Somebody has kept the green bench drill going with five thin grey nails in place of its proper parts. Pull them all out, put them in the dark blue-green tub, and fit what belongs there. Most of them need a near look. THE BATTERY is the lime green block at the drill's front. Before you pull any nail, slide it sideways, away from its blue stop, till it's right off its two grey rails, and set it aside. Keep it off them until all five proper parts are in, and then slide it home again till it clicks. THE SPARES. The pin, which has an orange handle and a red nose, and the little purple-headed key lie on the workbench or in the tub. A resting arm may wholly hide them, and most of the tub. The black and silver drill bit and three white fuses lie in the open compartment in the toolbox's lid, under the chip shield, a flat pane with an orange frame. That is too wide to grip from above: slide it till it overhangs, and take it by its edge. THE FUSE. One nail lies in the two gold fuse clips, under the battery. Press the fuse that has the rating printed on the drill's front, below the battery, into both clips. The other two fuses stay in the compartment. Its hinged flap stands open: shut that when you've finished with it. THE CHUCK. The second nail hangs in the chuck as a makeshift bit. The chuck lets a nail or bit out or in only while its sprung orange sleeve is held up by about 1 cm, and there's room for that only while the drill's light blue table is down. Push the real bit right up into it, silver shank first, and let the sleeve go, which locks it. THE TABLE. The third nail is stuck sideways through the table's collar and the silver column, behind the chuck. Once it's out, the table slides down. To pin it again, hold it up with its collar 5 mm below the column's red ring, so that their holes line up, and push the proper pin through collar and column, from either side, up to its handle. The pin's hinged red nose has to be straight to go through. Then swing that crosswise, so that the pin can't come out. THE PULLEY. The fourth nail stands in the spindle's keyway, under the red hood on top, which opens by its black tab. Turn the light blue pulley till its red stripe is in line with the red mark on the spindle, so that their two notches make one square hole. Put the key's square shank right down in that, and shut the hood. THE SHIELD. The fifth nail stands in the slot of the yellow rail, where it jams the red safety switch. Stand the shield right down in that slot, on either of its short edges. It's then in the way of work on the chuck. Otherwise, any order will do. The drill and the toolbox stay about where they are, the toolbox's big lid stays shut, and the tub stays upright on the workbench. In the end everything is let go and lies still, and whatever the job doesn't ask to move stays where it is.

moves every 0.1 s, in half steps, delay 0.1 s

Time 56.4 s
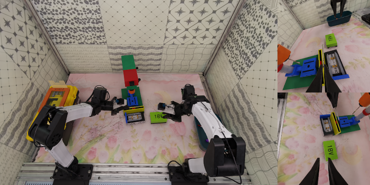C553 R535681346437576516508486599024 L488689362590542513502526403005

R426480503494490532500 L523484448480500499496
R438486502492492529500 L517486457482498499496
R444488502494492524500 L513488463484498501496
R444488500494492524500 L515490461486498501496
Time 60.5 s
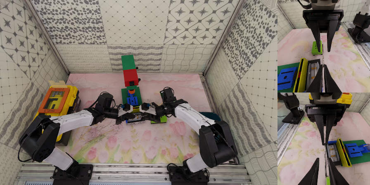C553 R508683346417556503498492600009 L496684346590543505501509400005

R502502506502502496492
R502502504 L498498504
R502502504
R502502502
R502502504
R502502504
R502502504
hold
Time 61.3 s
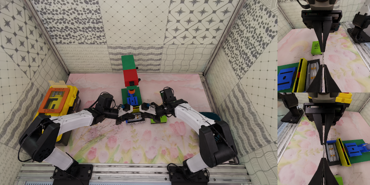C553 R508683346418557503498491600002 L496685346590543504500509400005

hold
hold
hold
L500498500500500500526
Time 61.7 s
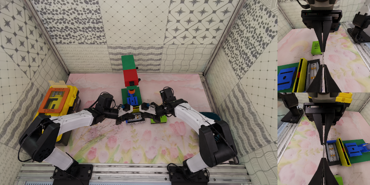C553 R508683346418557503498491600002 L496685346590543504501509400005

L500498500498500500526
L502498500498500500518
R496490496502498506499
R520476497502498506499 L474492500
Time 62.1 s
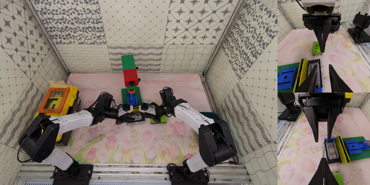C553 R509685347420560505500492600002 L496684346590543505501509400029

R548464497502500504499 L446480502
R546462497 L448478500498498500500
R556464494502500500499 L440480500494496502506
R561474488502498494499 L438490496488494505506
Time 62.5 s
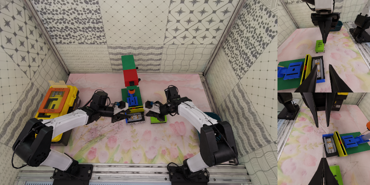C553 R517683349422562508504493600002 L489680348590543510506511401032

R571482485499500488499 L428496501482490507500
R581488488499502484499 L422492505483484509508
R585492486499504480499 L422488505481482509508
R585496486496504478499 L420488509481480509505
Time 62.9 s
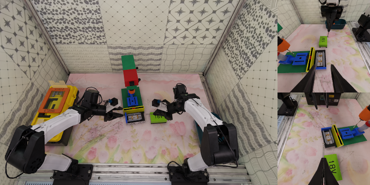C553 R529682350427568510508494600002 L476678351586547517517505402042

R587500488496504478499 L419490512479478509508
R589500486494504476499 L417494512477478512508
R587504488494504476499 L418494510477478512500
R587508488492504476499 L416494510477478512508
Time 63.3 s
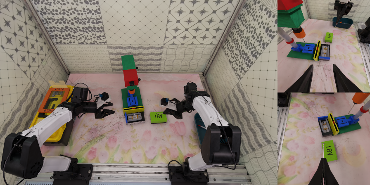C553 R544681351437576514514493599002 L463674355581552525531498405049

R587512488490504477499 L414496508479476511508
R587512488490504477499 L416496508479476511500
R587510488490504477499 L416496508477476514508
R587508488490504477499 L416494510477476514508
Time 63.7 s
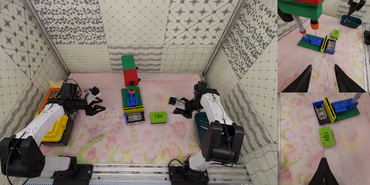C553 R559683352448584515520494598002 L449671359574559533545493411060

R585508488490504477499 L417498512477476512500
R585510488488504477499 L414508510473476512507
R587510488488506477499 L414514510471476510507
R585510488489506479499 L418512510471476510500
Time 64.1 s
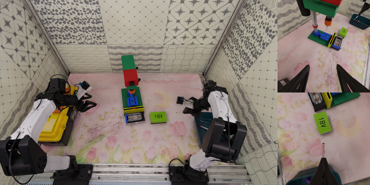C553 R573683353460590516525495597002 L435667363565565540559491420070

R587510488489506479499 L419510512473476510508
R588508490488506477499 L417508512473474510508
R586508490490506477499 L417508512472474508505
R586508490490506477499 L417510512470474508508
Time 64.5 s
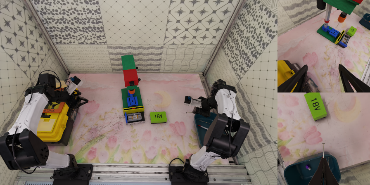C553 R588684353473595515531494595002 L422664367554571544571490430077

R588508490489506479499 L417510512470472508508
R588508492489506479499 L419512512470472506500
R584512492489506479499 L417516514470470506505
R580516491489506479499 L415518518468470506505
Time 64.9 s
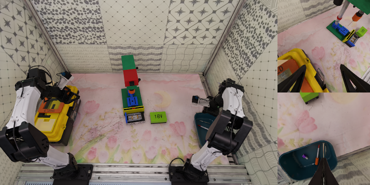C553 R602685354485598513537494593002 L408661371543577546581490442087

R576518493491504481499 L419522520470470504500
R558534496495502484499 L419526524470468504500
R542552497495500488499 L421530523470468504500
R526560496497498492499 L424530525470468504500
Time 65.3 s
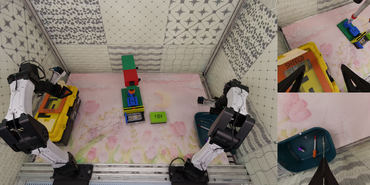C553 R612688354494599511540492591002 L396660377532583545589490455089

R514572495 L435532520474472502500
R508570493 L449534512476478500500
R506562496 L462534505478482498500
R504552498 L470532504480486497500
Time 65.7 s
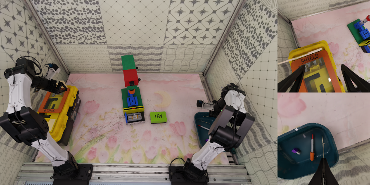C553 R613698353496600509540493592002 L387661382524587543594491466089

R504544498 L474530502482488497500
R502532496 L482530499484490497500
R499530492 L482530499484490497500
R497528490 L480530499486490495500
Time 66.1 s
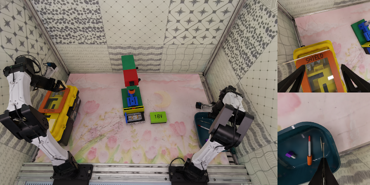C553 R614702355497599511540491591002 L385661383521588542595491470089

R495532486496498504499 L478530504486490495500
R495534486494498504499 L476532504486490495500
R495534486494498504499 L478532504484490497500
R495528486496498504499 L482532501486492497500
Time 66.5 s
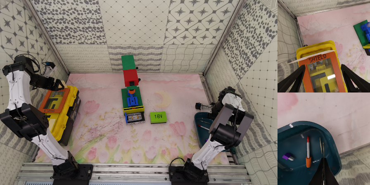C553 R614705355497599511540492591002 L382661384519589542596492473089

R495522486 L488532497486494495500
R493516486 L492530495488496495500
R493514488496496502499 L494530496488496495500
R493514486494496504499 L494530496488496495500
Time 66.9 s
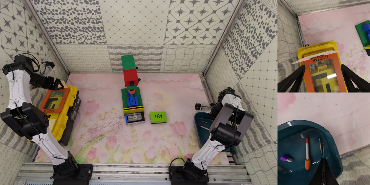C553 R614706355497599511540491591002 L381662385518589541596492475089

R493514484494496504515 L494530496488496495500
R493512486494498504515 L494526496490496495500
R493510488496498502511 L496516496494498496500
R496506494 L498504496
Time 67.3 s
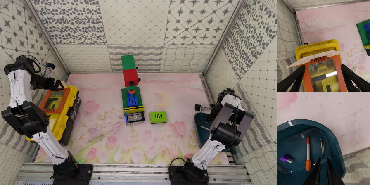C553 R614707354496599509539493592015 L380666384520591536597488477089

R498502496
hold
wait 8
R500478500 L495502510
R498458500 L489504519
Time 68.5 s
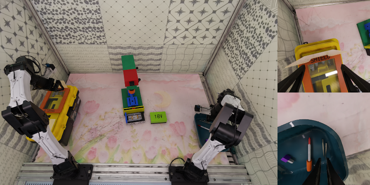C553 R613708353495600508538494592015 L380665384520591536597488477089

R500432502 L484510525
R500414504 L482520527
R498400502 L482526523
R496390498 L482524523
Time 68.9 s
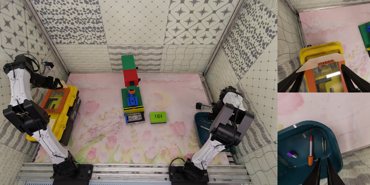C553 R614699354495600507538495592015 L377666388519591538597489478089

R476396494502498498500 L491516515
R457406489502496500500 L499512508
R429440481500494500500 L504516502
R411466482502490500500 L504520502
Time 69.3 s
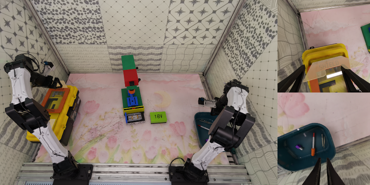C553 R610687353495600508537495593015 L375667390518591538597489478089

R411486484504492498500 L504526502
R413500484504492498500 L504530502
R417504492506494498500 L502526504
R420504500508494495500 L502518504
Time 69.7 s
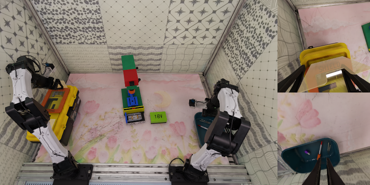C553 R595687350493600505529497596015 L375671390520591535597487478089

R420502501510494495500 L502508504504504502500
R420502501512496495500 L502502502504504502500
R422502499512496495500
R420504501512496495500
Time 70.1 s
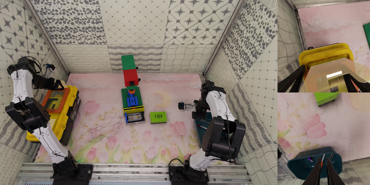C553 R581690348494600505522497597015 L375672390519591536597488478089

R420504501512496497500 L504500500
R420506503512496497500 L504500498
R420506501512498497500 L508500495
R418506502514498497500 L512500493
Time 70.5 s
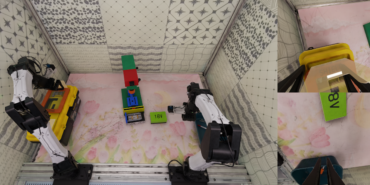C553 R567692347494600505515496599015 L375672391519591537597489477089

R420504501514498499500 L513502491
R420504503514498499500 L517500487
R418504506512498501500 L519500483
R418506504512498501500 L521502481
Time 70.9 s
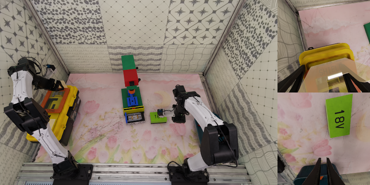C553 R553694345495600507509494599015 L375672390518591538597490477089

R416508502510498501500 L521502479
R414514500510498499500 L524500474496500496500
R416516502508498499500 L526502468494500494500
R414516506508498501500 L530502464492500495500
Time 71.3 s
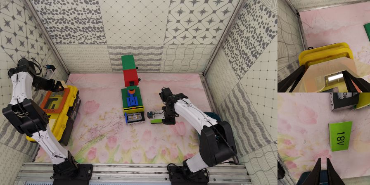C553 R539696343495600508502492600015 L376672389517590541597493476089

R414514510508498501500 L531502460491500493500
R415508516510498503500 L531502460489500493500
R408504528512496503500 L531502460489500493500
R406502539514496505500 L531502460489500493500
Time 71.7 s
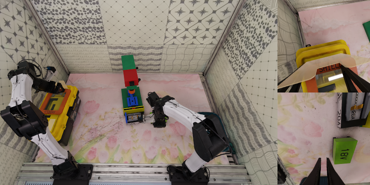C553 R528700342497600506497494600015 L378672386517590541597493476089

R411502540512496505500 L531502460491500493500
R413502546512496505500 L531502458489500493500
R413500552512494505500 L533502460489500493500
R417500554510492505500 L531500462489500493500
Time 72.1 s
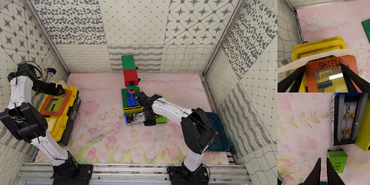C553 R515702347496600509492491599015 L379672382517590541597493476089

R427502549510492505500 L528500468491500493500
R437500542508494503500 L524500474491498493500
R446498536508494503500 L521500479492500495500
R460494525508496503500 L521500483492500495500
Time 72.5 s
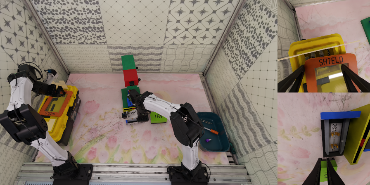C553 R505704354495599511489489599015 L380672381517590540597492476089

R467494518506496504500 L519500483492500495500
R471494518506496502500 L519500483492500495500
R467496522506496504500 L519500485494500494500
R471498518504496502500 L517500487494500494500
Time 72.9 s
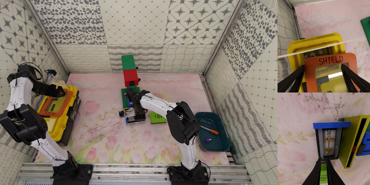C553 R502704356495599512488488598015 L381672379518590539597491476089

R473498514504496502500 L514500493
R473496514504494502500 L510500497
R471496514504494502500 L504498502
R473496514504494502500 L502498504
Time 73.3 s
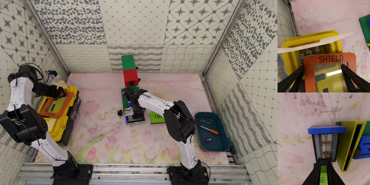C553 R500705358495599511487488598015 L383673378519591536597489477089

R477494510504496502500 L500498506
R482494505504496502500 L500498506
R486494505504496504500 L498498506
R486494505506498504500 L498498506
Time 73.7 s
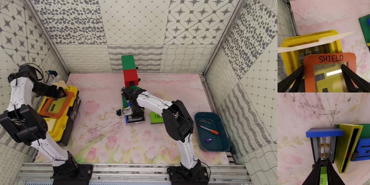C553 R499705359495599511486488598015 L383673378520591536597488477089

R486494505506498504500 L498498506
R486494505504498504500 L500498506
R488494505 L500498506
R490494505 L500498506
R492494507 L500498504
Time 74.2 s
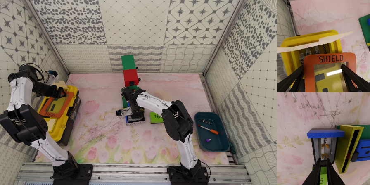C553 R499705358495599511485488598015 L383673378520591536597488477089

R492494507 L500498504
R494496504
R496498502
hold
